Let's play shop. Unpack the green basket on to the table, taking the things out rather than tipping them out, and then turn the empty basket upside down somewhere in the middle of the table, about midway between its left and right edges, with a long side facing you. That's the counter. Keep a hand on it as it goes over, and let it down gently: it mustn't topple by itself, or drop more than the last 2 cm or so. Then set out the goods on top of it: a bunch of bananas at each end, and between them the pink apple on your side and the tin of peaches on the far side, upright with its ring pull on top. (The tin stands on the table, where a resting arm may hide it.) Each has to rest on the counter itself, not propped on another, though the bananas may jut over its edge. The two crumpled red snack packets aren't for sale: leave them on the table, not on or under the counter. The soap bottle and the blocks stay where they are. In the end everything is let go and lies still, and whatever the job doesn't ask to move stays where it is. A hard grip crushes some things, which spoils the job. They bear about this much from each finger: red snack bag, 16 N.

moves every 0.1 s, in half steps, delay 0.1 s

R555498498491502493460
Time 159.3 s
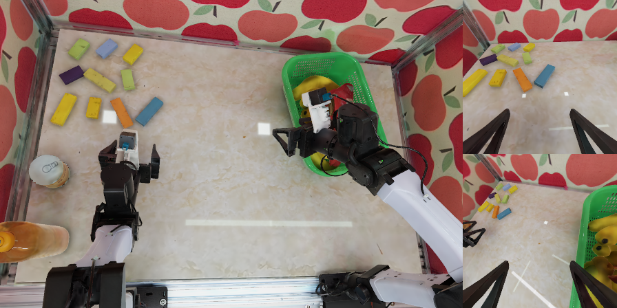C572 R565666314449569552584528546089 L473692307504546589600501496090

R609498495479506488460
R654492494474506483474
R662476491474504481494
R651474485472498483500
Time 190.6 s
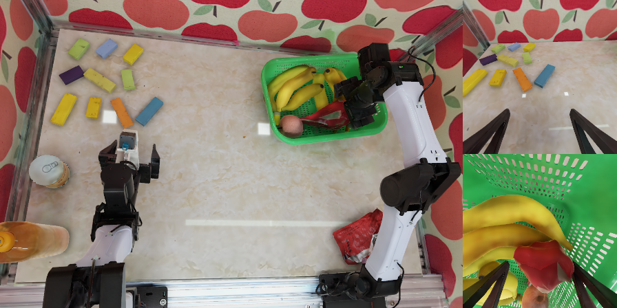C572 R619691340511599509537504407088 L473692307504546589600501496090

R501510506
R502506502
R502506500
hold
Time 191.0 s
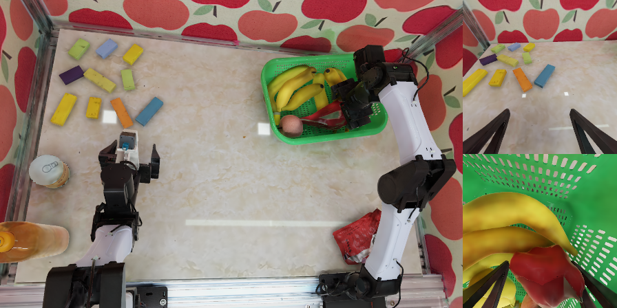C572 R619693340511599508537503407088 L473692307504546589600501496090

hold
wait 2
R500502500500502502495
R500502498500502502495
R500502498500502500494
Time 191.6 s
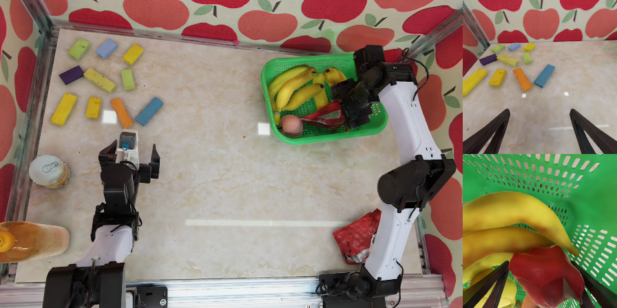C572 R619693340511599509537504407085 L473692307504546589600501496090

R500502498500500500494
R500500498500500500494
R500498498500500500494
R500498498500500500495
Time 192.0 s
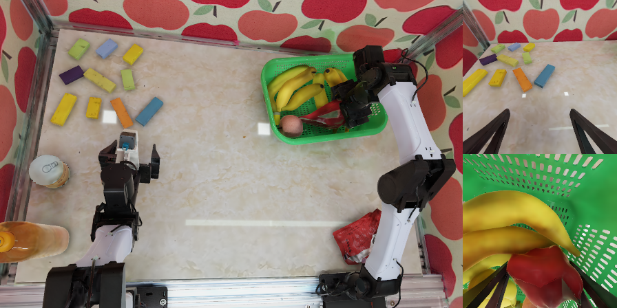C572 R619694340510599509536504407081 L473692307504546589600501496090

R500498498500500500495
R500438500514498500507
R500378500528496501500
R509326493538490502500
R517286494548484502500
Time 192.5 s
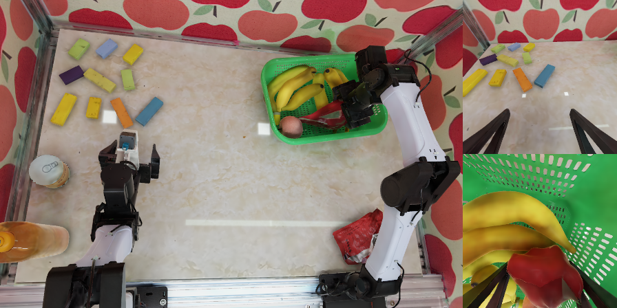C572 R619689339510599512536507407080 L473692307504546589600501496090

R553322460530460501500
R587382426506440497500
R613456396481424494500
R614496384467414490500
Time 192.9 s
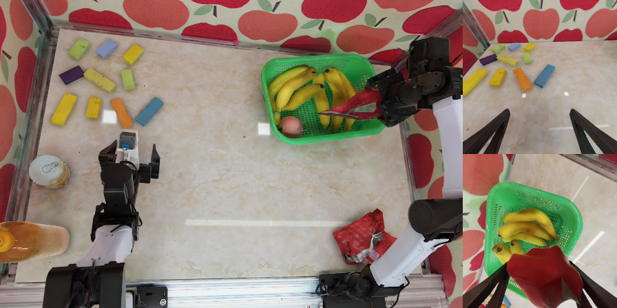C572 R628662333505596528549522416080 L473692307504546589600501496090

R602524381458408495500
R593534380456406499500
R575568394453420509500
R559600406450434514500
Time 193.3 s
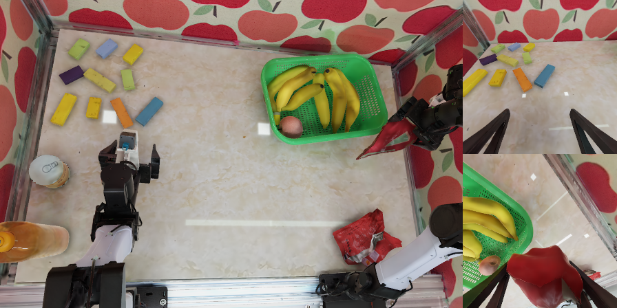C572 R649669315500600507576505435080 L473692307504546589600501496090

R543628428450450518500
R535650446452462519500
R520634470468472514500
R512608487485480506500
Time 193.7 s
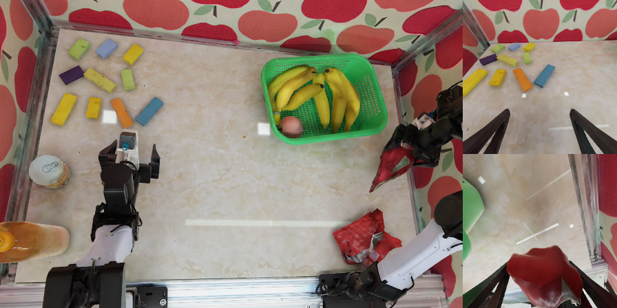C572 R656689303491598480587498451080 L473692307504546589600501496090

R508564501498486502500
R509542509504490498500
R509524509502494498500
R506516503
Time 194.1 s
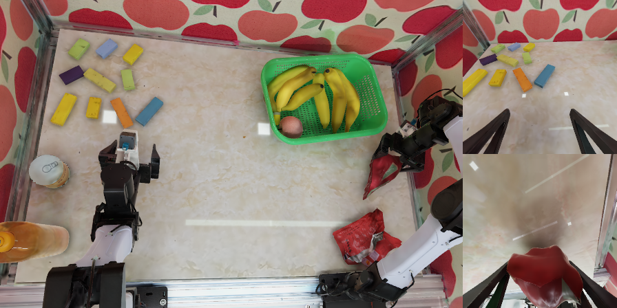C572 R656699302490597477589499455080 L473692307504546589600501496090

R506510501
R504506496
R502506496496494502500
R503506494496494502500
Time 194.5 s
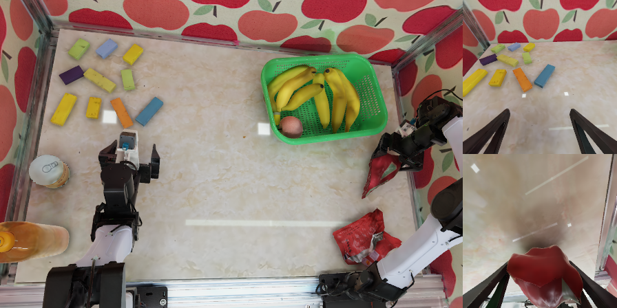C572 R657700303490597478590499456080 L473692307504546589600501496090

R503504494
R502500496
R502498496
hold
